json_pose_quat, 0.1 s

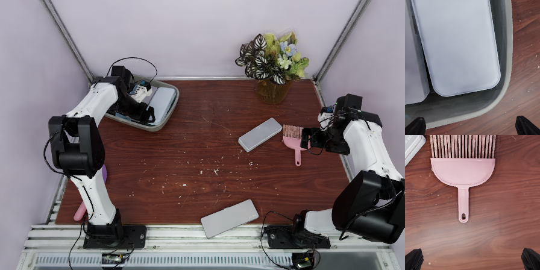R 278 -392 143, 25 -5 -97, -19 -98 0, 94. L 432 250 114, 22 -25 -94, -45 -88 13, 87. Camera -111 10 846, 53 0 -85, 0 -100 0
{"right": {"position": [0.278, -0.392, 0.143], "rotation": [0.012, 0.987, -0.095, 0.126], "gripper": 0.094}, "left": {"position": [0.432, 0.250, 0.114], "rotation": [0.100, 0.961, -0.219, 0.138], "gripper": 0.087}}

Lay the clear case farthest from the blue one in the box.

{"right": {"rotation": [0.013, 0.987, -0.096, 0.125], "gripper": 0.095}, "left": {"position": [0.405, 0.227, 0.114], "rotation": [0.094, 0.948, -0.257, 0.163], "gripper": 0.088}}
